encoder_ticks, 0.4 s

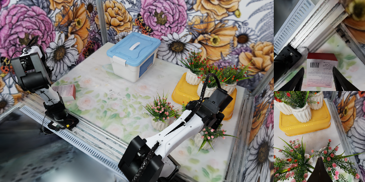R joints -21 54 49 -41 -7 -7, 269 -380 194, 68 -11 -72, -17 -99 -1, 0. L joints 57 67 47 -69 -10 -79, 72 461 94, -12 9 -99, 70 72 -2, 65. Camera -265 -341 810, 59 35 -73, 51 -86 0
1815,2667,2601,1577,1967,1966,0,2700,2810,2582,1261,1938,1145,65

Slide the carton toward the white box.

1815,2667,2601,1577,1967,1966,0,2801,2867,2505,1430,1942,1305,66
